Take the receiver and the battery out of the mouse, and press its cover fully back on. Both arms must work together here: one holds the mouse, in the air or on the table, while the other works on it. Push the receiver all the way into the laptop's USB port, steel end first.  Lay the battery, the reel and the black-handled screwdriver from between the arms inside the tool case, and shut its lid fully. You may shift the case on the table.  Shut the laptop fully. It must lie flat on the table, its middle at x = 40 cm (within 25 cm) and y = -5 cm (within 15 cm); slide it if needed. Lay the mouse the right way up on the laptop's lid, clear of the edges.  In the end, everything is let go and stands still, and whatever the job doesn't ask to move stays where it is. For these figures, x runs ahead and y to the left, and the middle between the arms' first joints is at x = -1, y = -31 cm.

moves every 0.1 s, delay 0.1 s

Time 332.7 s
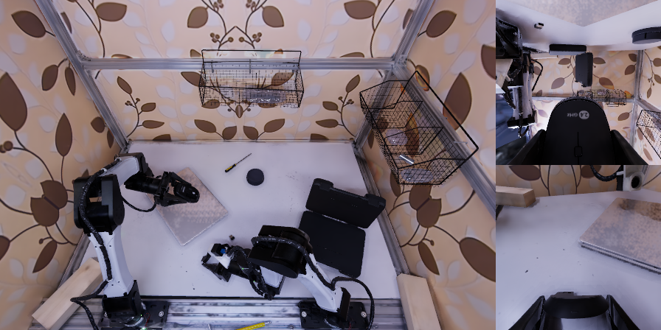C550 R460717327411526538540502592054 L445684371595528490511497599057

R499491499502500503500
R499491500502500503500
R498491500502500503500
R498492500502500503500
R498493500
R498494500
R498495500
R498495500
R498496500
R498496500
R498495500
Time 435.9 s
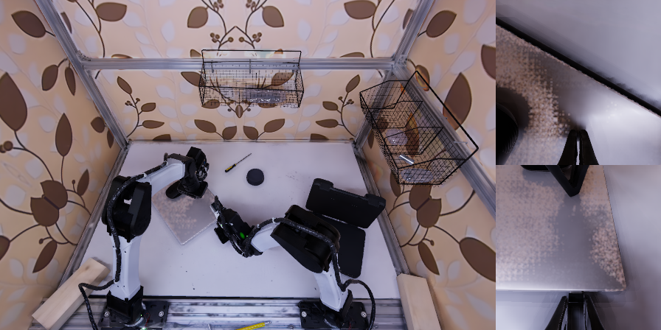C550 R468719362452562563579499561013 L446716388502599516593504463000

R493487508504501505490 L501508497
R493487508504501505490 L501508497
R493487508504501505490 L501508497
R494487508504501505490 L501508497
R494487507504501505490 L501508497
R494487507504501505490 L501508497
R494487507504501505490 L501508497
R494487507504501505490 L501508497
R494488507504501505490 L501508497
R494488507504501505490 L501508497
R494487507504501505490 L501508497
R497494503502500503490 L501508497
R500500499500499500490 L501508497
R500500500500499500514 L501508497
R500500500500499500509 L501508497
R500499500500500501506 L501508497
R501501497 L501508497
R501501497 L501508497
R501501497 L501508497
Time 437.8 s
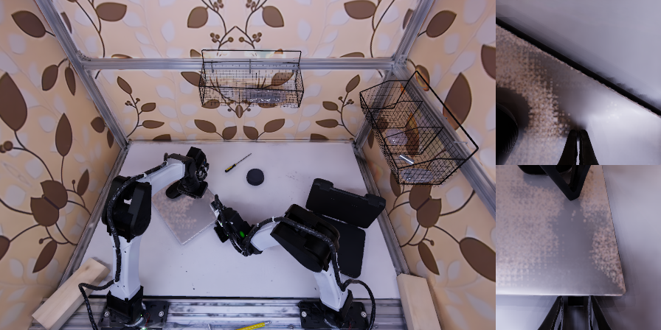C550 R468719363451561563579500561021 L446716388502599516593504463000

R502501497 L501508497
R504502494504500503500 L501508497
R507502490509500507500 L501508497
R510503487512500510500 L501508497
R512505486513500510500 L501508497
R507503489510499507479 L501508497
R502498492506499504479 L501508497
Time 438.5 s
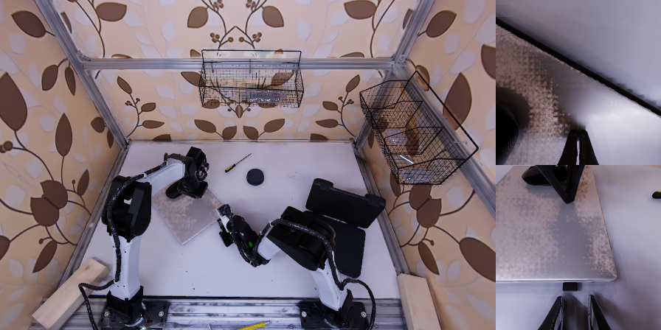C550 R471719361446548569580502560013 L446716388502599516593504463000

R501499494503499500494 L501508497
R502503494 L501508497
R504507492499499497500 L501508497
R504510492498499496500 L501508497
R503510494498499496500 L501508497
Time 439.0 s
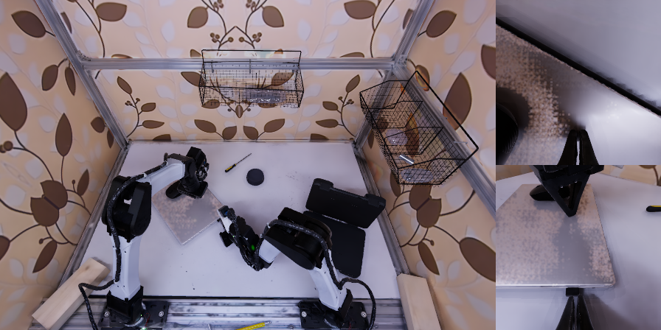C550 R470717361444541572579502561000 L446716388502599516593504463000

R500508499498500497500 L501508497
R498507503498500497500 L501508497
R497507505498500497500 L501508497
R495507507498500497500 L501508497
R495507508 L501508497
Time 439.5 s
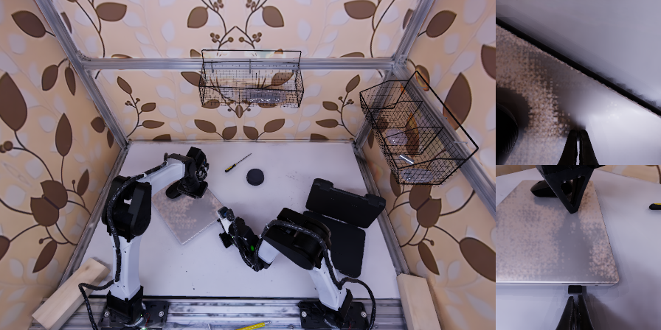C550 R470718361444542571579501561000 L446716388502599516593504463000

R496507507498500498500 L501508497
R496507506498500498500 L501508497
R497507505498500498500 L501508497
R496506506498500498500 L501508497
R495506508498500498500 L501508497
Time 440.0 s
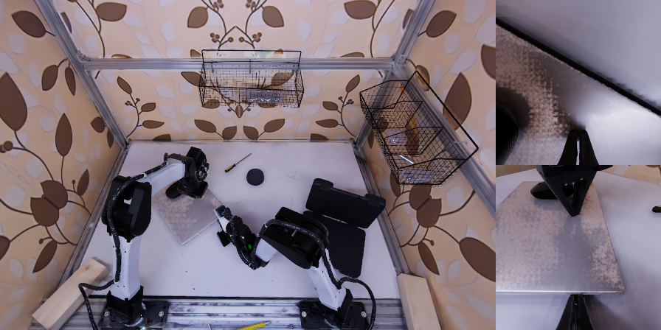C550 R468718362444542571579501561000 L446716388502599516593504463000

R494505509498500498500 L501508497
R494505509 L501508497
R494505509 L501508497
R495505508 L501508497
R495505508 L501508497
R495505508 L501508496
R495505508 L501508497
R498504504 L501508496
R502503499 L501508496
R502503499 L501508496
R505503496 L501508496
R507502493 L501508496
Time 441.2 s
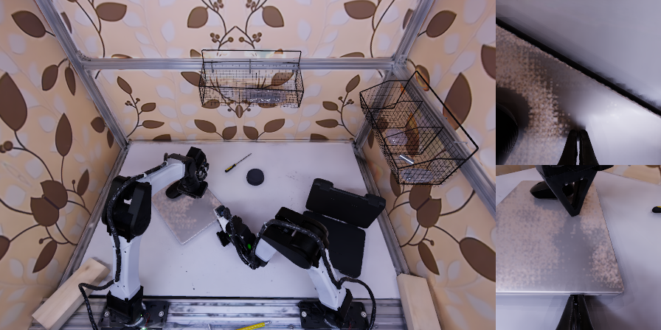C550 R468718362444542572579501561000 L446716388502599516593504463000

R509502492 L501508496
R507499495 L501508496
R506495495 L501508496
R507495494 L501508497
R508494493 L501508497
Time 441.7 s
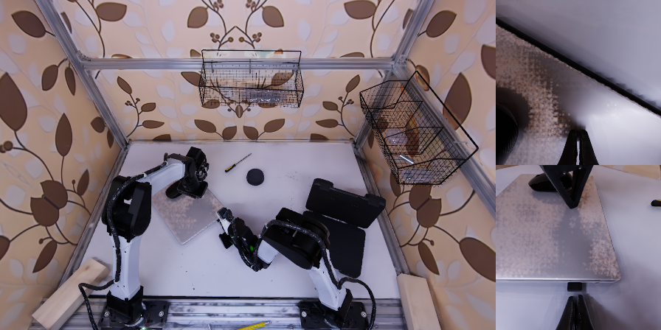C550 R470719361445544571579500561000 L446716388502599516593504463000

R507494492 L501508496
R504494494 L501508496
R502494497 L501508497
R501494499 L501508497
R501494499 L501508496
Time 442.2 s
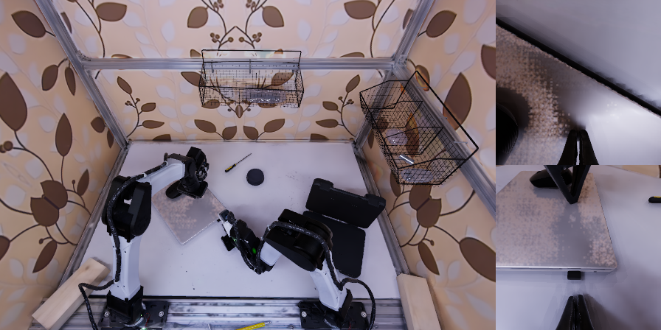C550 R472719359445545571579499561000 L446716388502599516593504463000

R501494499 L501508496
R501494499 L501508497
R500494500 L501508496
R500496500 L501508496
L501508497
R500502499 L501508497
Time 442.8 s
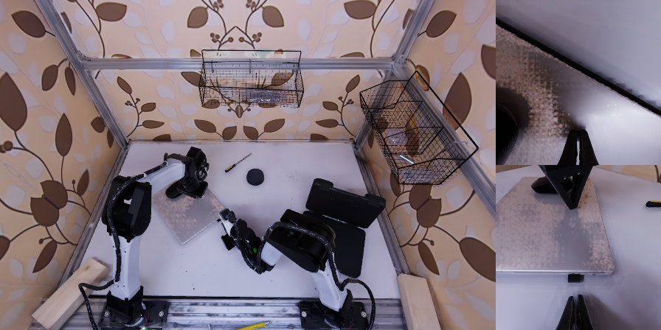C550 R472717359445543571579500561000 L446716388502599516593504463000

L501508496
L501508496
L501508497
L501508496
L501508496
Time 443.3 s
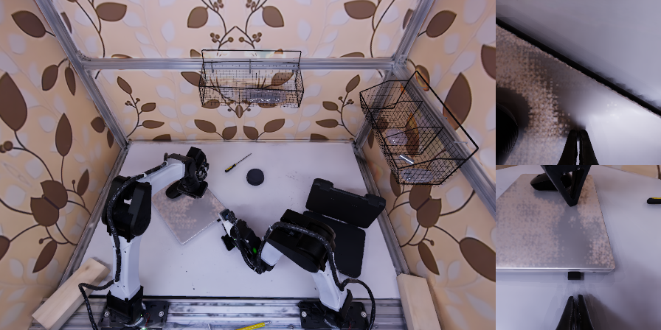C550 R472718358445545571579500561000 L446716388502599516593504463000

R501496499 L501493496
R503493496 L500478496
R504491496 L500471496
R512477498 L491454495500498499500
R520465502 L482441495503496498500
R526466512498502498540 L470442490506493498500
R528476523496503497540 L463441488509491497500
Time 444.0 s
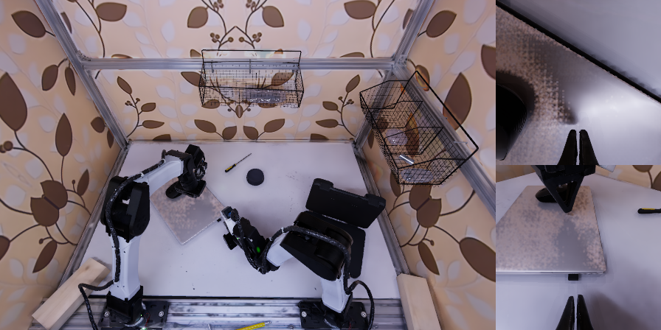C550 R475708357444542572580502561007 L443712385501599512594503465000

R530495528493504493540 L460448485511490497500
R519507518493501492540 L473462490509493497500
R515504519494500494540 L475468490509494498500
R516500524494501495526 L474470489510493498500
R519495533494502496510 L467467482512492498500
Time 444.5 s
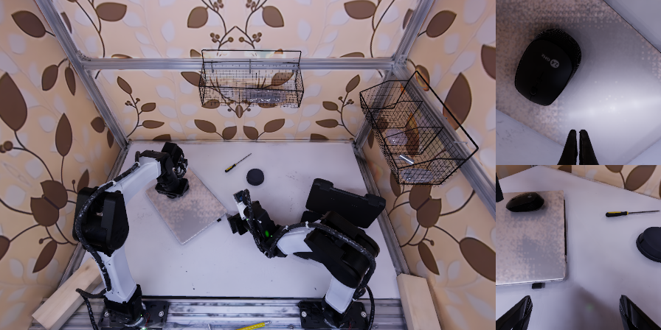C550 R486703367452549573584502554085 L430702379501599517597503476000

R516494528496502497500 L474465490512493498500
R515496525496501497500 L476464491513493498500
R516498525495501496500 L476466488513493498500
R520496533494502496500 L470469479512491499500
R516497528496502496500 L476469485512493499500
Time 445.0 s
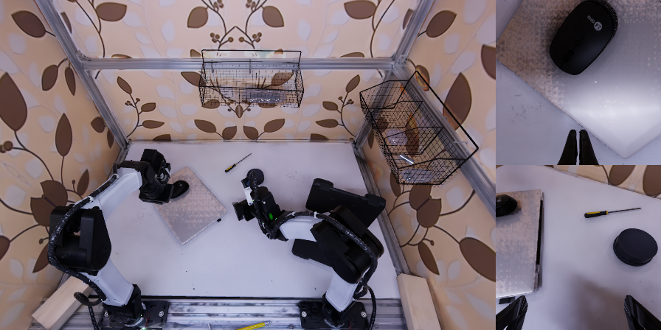C550 R494701379459554574588503547091 L419698371500597523599503486000

R517503527494501496500 L479468486513493499500
R518510525492501494500 L478470483513492500500
R521511532491502494500 L473470475513491500500
R518510526493502495500 L479471482512493500500
R517511525493502495500 L481470482512492500500
